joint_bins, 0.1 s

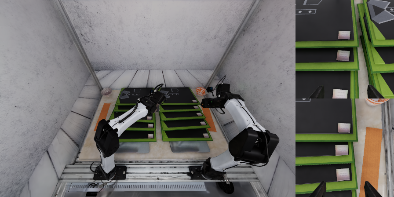R joints -12 94 85 -52 -6 -11, 406 -378 194, 50 -1 -86, -1 -100 1, 56. L joints -44 108 97 -48 -26 -35, 396 37 189, 64 1 -77, 0 -100 -1, 56. Camera -59 61 801, 66 0 -75, 0 -100 -1

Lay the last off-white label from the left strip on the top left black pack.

done
